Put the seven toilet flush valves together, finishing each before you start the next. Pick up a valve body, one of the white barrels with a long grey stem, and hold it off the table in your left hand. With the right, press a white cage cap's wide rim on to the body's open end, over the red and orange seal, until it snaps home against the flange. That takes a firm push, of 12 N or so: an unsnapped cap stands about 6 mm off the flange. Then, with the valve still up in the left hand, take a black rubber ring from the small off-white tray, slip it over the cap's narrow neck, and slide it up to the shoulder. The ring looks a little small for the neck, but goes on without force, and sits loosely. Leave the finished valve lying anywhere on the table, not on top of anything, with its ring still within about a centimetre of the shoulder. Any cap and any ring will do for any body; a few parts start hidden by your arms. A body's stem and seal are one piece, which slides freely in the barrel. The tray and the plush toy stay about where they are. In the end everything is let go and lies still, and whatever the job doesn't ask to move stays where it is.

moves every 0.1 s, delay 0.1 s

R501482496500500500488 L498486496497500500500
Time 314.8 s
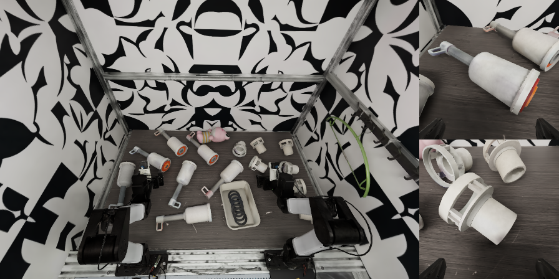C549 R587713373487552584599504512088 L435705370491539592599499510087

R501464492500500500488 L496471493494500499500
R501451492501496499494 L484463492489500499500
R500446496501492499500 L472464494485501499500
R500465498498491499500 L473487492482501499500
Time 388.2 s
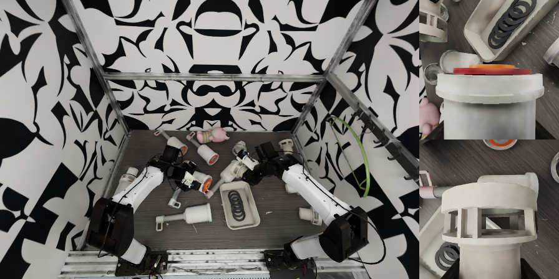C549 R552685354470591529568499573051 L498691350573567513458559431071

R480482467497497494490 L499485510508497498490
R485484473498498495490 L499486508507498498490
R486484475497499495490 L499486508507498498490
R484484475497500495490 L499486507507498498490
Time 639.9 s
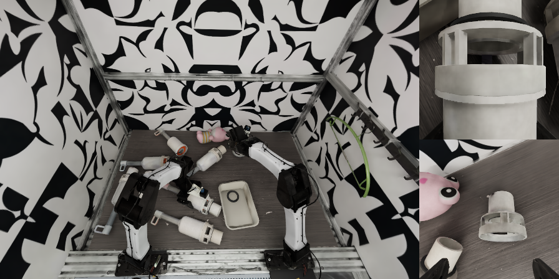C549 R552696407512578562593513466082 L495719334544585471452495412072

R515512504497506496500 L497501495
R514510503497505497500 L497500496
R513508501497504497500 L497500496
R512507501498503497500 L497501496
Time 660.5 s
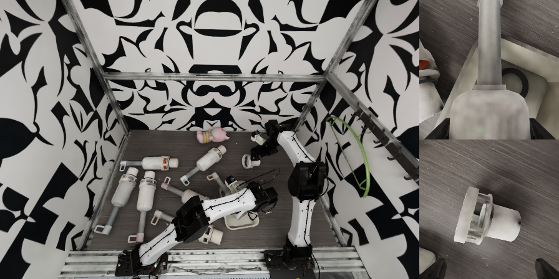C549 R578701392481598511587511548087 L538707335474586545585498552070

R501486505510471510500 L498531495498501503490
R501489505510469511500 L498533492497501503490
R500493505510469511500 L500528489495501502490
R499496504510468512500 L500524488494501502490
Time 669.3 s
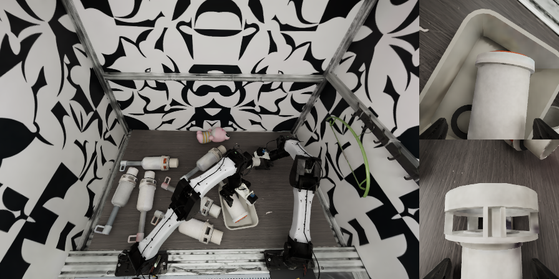C549 R576720396425566504489482598077 L542704331519591463419493441082

L494484501503507497500
L494483503503504498500
L494483504504502498500
L494484504503502499500
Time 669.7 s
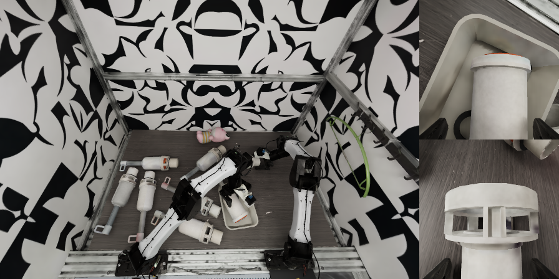C549 R576720396425566504489482598077 L542705330519590460415495448082

L494485503503501499500
L494486502
L493490499
L493491497
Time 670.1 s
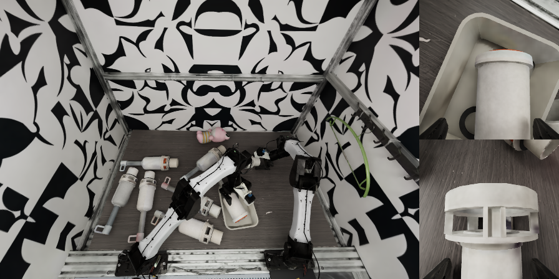C549 R576720396425566504489482598077 L542703331521590462414498449082

L494491497
L494492497
L494495496
L494499496498500503500
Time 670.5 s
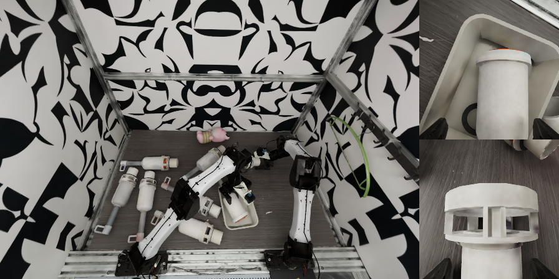C549 R576720396425566504489482598077 L542701332522591464414500449082

L495501495498500503500
L495501495498500503500
L495501495498500503500
L495501495497500503500
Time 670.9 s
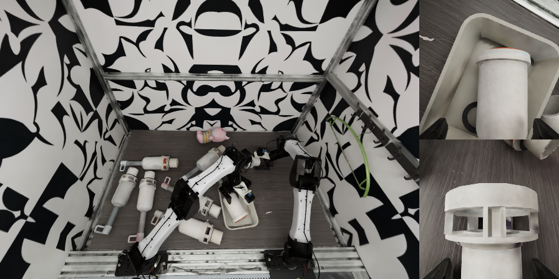C549 R576720396425566504489482598077 L542701332522591465414501449082

L496501495497500503500
L496500495497500503500
L496500495497500503500
L496500495497500503500
L495500495497500503500
L495501494497500503500
L495502494497500503500
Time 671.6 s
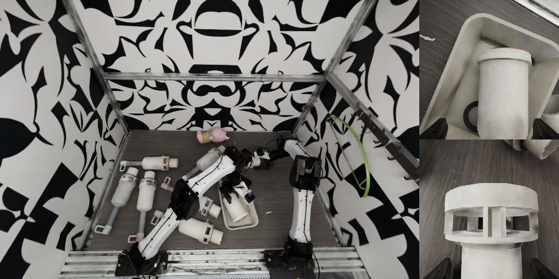C549 R576720396425566504489482598077 L542700332522591465414501449082

L495502494497500503500
L492508487503502508500
L489514479508503512500
L490522480510503511500
L504520491513503503500
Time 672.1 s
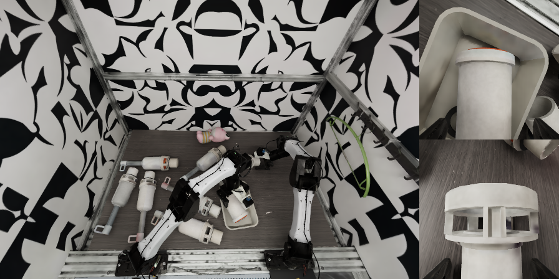C549 R576720396425566504489482598077 L536704326510592462414489451082

L515522508515501496500
L523527521515499491500
L525528525514498490500
L525528524512499491500
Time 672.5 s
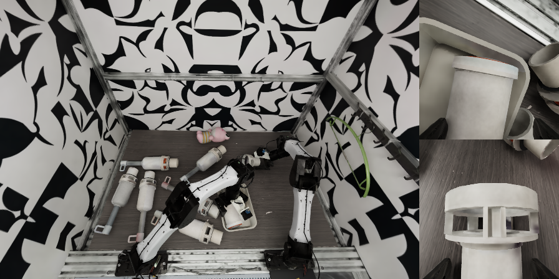C549 R576720396425566504489482598077 L533707319501593464413483454082

L525524523512499490500
L526520522511499490500
L526521521511499490500
L526520520510500489500
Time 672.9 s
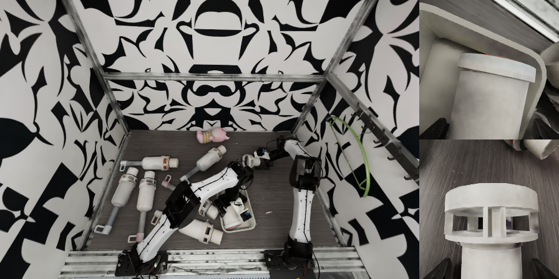C549 R576720396425566504489482598077 L533710319500594465413483453082

L526523520510500489500
L526521520510500489500
L526518520510500489500
L527515521510500489500
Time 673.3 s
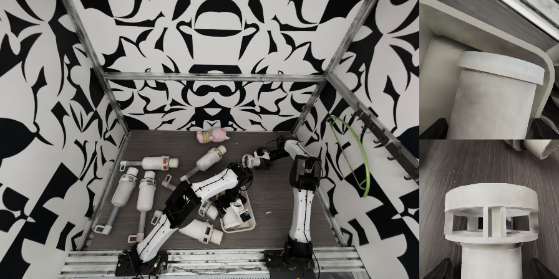C549 R576720396425566504489482598077 L533713319500594466413483453082

L526514521510499489500
L526514521510499489500
L526514521510500489500
L526513520510500489500
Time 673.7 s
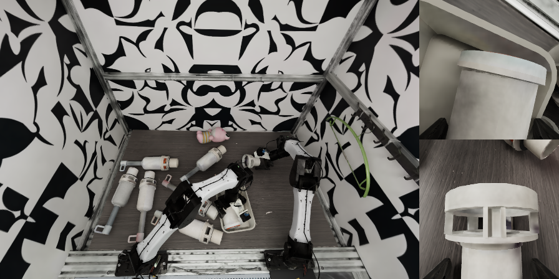C549 R576720396425566504489482598077 L533713319500594466414483453082

L526513520510500489500
L526512520510500489500
L526512520509500489500
L525512519509500489500
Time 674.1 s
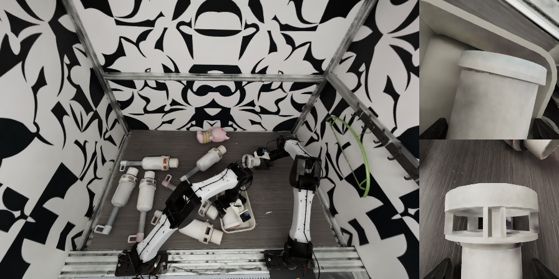C549 R576720396425566504489482598077 L533713319500594466414483452082

L525512519509500489500
L525512519509500489500
L525512519509500489500
L525512519509501489500
L525512519509501490500
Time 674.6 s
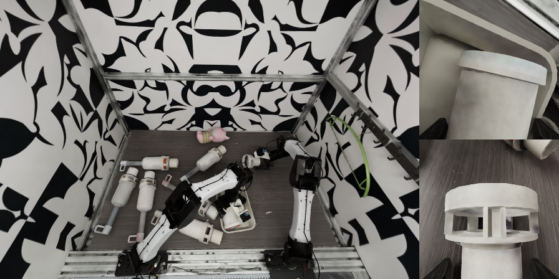C549 R576720396425566504489482598077 L533713319500594466414483452082

L525512519509501490500
L525512519509501490500
L500500500500500500500
hold
L502501502
L506501504502500497500
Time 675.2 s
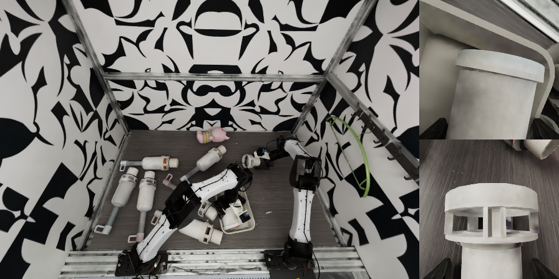C549 R576720396425566504489482598077 L531713318498594465414480452082

L509501506503500495500
L511501508503500494500
L513501508504500494500
L513500508504500494500
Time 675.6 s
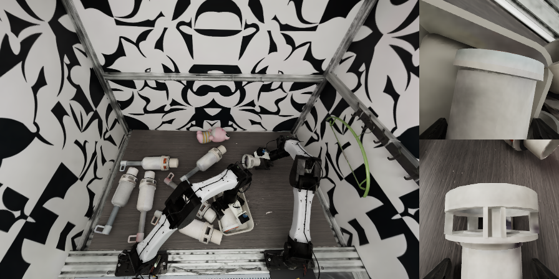C549 R576720396425566504489482598077 L530713317496593464415478453082

L513500508503500494500
L510499507503500495500
L508499505502500496500
L507498503501500497500
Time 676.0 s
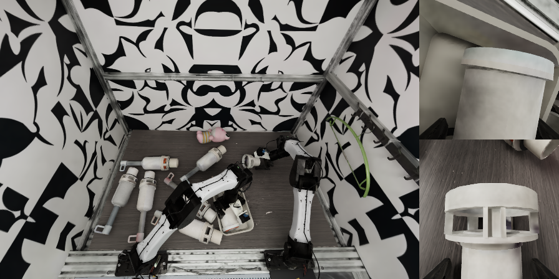C549 R576720396425566504489482598077 L532714319499594466414481452082

L505498502
L503499501
hold
L499501498
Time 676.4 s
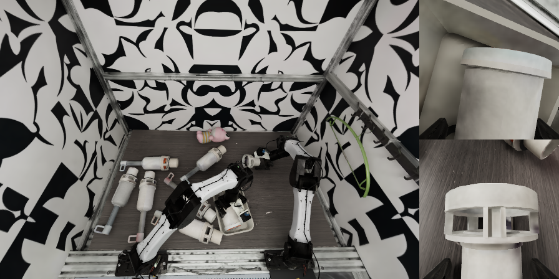C549 R576720396425566504489482598077 L533713320501595467414484452082

L499501498
L501503499500501500500
L504504499501502500500
L505506499502503500500
L505508499503503500500
L504510499503503500500
L503512499503503500500
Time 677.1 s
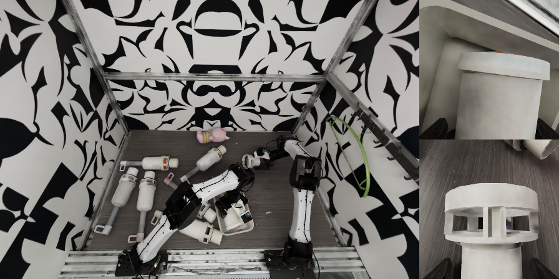C549 R576720396425566504489482598077 L535714319502595468413486453082

L499512500503502501500
L497509501502502502500
L496506502502501502500
L496504502
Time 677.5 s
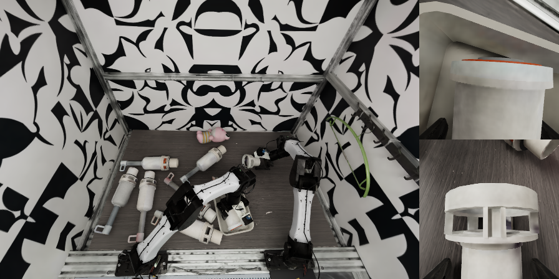C549 R576720396425566504489482598077 L536716319503595469412488454082

L496504502
L495504502502501502500
L496504501
L496503501
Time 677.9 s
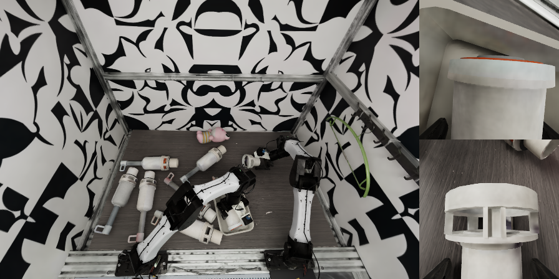C549 R576720396425566504489482598077 L536716319502596470412488454082

hold
hold
hold
hold
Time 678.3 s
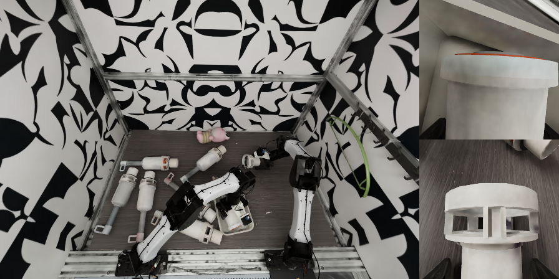C549 R576720396425566504489482598077 L535717319501596471412487455082

hold
L500498499
L500498499
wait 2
L501498500
L501498500
R500500500500500500462 L500498500500500500475
R499500500500500500462 L500498500500500500475
R500500500500500500479 L501498500500500500486
R500500500500500500487 L501498500500500500486
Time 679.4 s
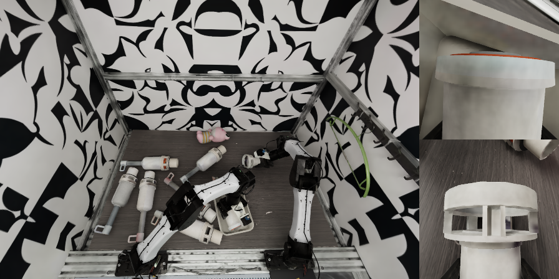C549 R576720396425566504489482598051 L535717319500596471412487455072

R500500500500500500487 L501498500500500500486
R500500500500500500487 L501498500
L503486501502500496490
L504474503504500492490
L505463504506500488490
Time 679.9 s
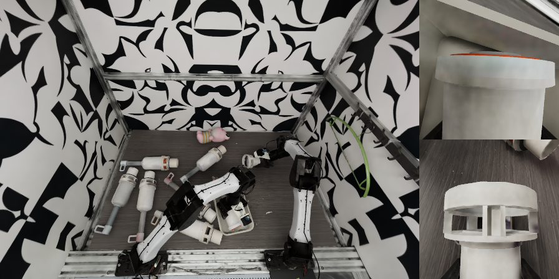C549 R576720396425566504489482598051 L535717319500596471412487455072

L506453505508500485490
R498484500499502499490 L506444505509498481490
R495467499499503497490 L506441506510496478490
R483452492497508494490 L502443508510494476490
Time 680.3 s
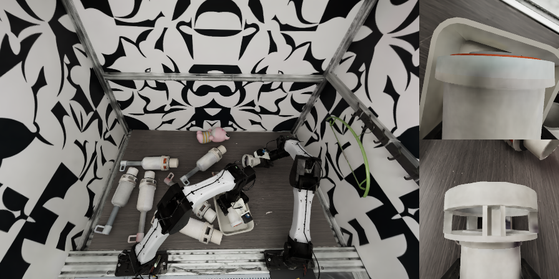C549 R576720396425567504489483598051 L536703320513597479411502455072

R469440485496512490490 L500444513510492474490
R462443478496514489490 L494457520508491476490
R464456480496514489490 L489470525507490479490
R472472483496516490490 L487481528506490480490
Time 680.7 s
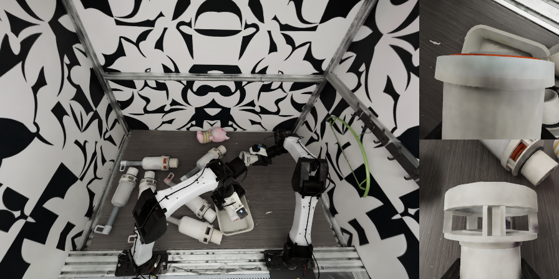C549 R567703388431572505495488599051 L532688322533594489416523450072

R487489493496513492490 L494488521504493485490
R489491491496514492490 L492490522505494484490
R486486488498514492490 L489491525505494483490
R479480479498514491490 L480494529506493483490
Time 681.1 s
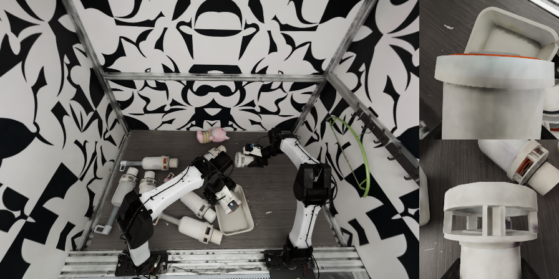C549 R560699382438578507505495600051 L526687328542590495424532444072

R482479488501510493490 L488491525506495485490
R483478489502511493490 L490490525507496484490
R485484486500513492490 L488491525507496483490
R483485478498514491490 L480493527507495483490
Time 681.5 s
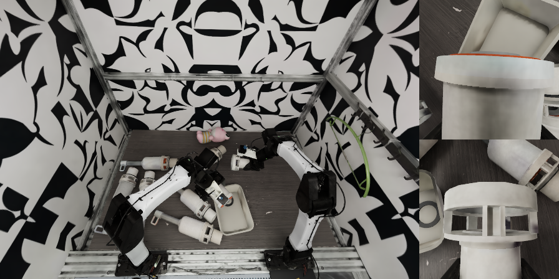C549 R554693373445583508512498599051 L518688335550586500432540438072

R485485486501511493490 L487490524507496485490
R486484485501512494490 L489488524509497485490
R488486481499514493490 L487489525509497484490
R485486474498515491490 L480492528509496483490
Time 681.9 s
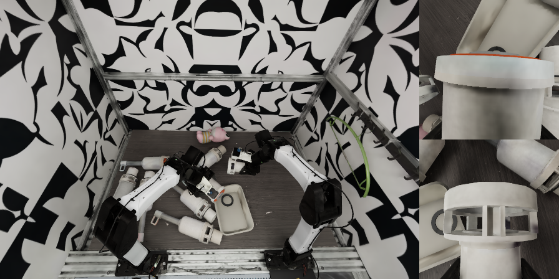C549 R548689365452587510520500598051 L510689341558581506441547434072

R487486482500511493490 L485491525508496486490
R488486481500512493490 L487489524509497485490
R490488479499514493490 L485489524510497484490
R488486473498516491490 L478490527510496483490
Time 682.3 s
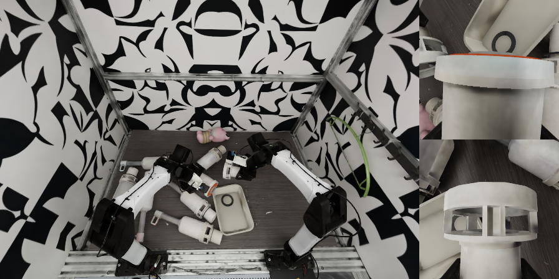C549 R542686356459591510528502596051 L502690347564576512450553431072

R489488480499512494490 L483489524509497487490
R490487480500513494490 L497486515509500490490
R490486480500514493490 L507486507508503492490
R486482474500515492490 L508489504506503493490
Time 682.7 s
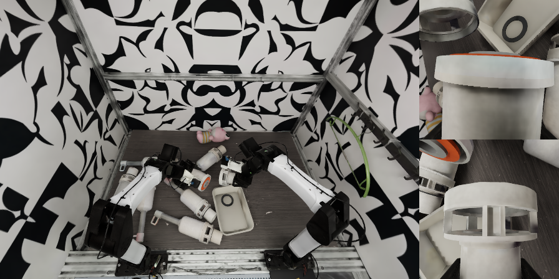C549 R538684346468594508536505593051 L495690353569570519459559430072

R487482482502512495490 L507490503506503494490
R488480486503513496490 L506491503505502495490
R489482489503514496490 L505492503505502496490
R487482488504513496490 L503493503504501497490
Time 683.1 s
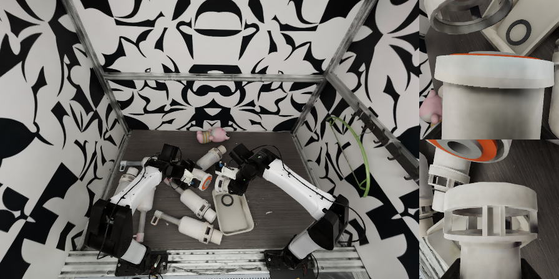C549 R534682337477597506544505590051 L496689354571567520460562432072

R486484488503511497490 L501496502502501498490
R490488494503510497490
R490491504503509498490
R487494510504507498490
